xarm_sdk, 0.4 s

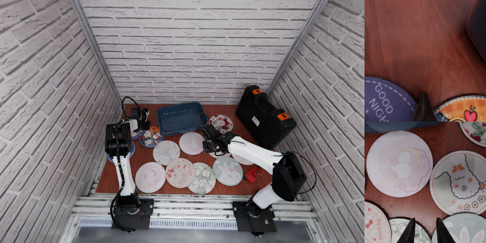R 301 -95 118, 42 7 -90, 18 -98 1, 28. L 531 330 14, 58 -14 -80, -20 -98 3, 0. Camera -127 59 886, 63 1 -78, 2 -100 1
right.set_servo_cartesian([300.7, -94.6, 118.4, 179.7, -25.3, 10.5])
right.set_gripper_position(249)
left.set_servo_cartesian([530.7, 329.8, 14.0, 177.9, -36.4, -10.5])
left.set_gripper_position(0)

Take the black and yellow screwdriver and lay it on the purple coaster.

right.set_servo_cartesian([300.7, -94.7, 118.4, 179.7, -25.4, 10.5])
right.set_gripper_position(237)
left.set_servo_cartesian([512.1, 346.9, 39.3, 178.7, -31.6, -8.4])
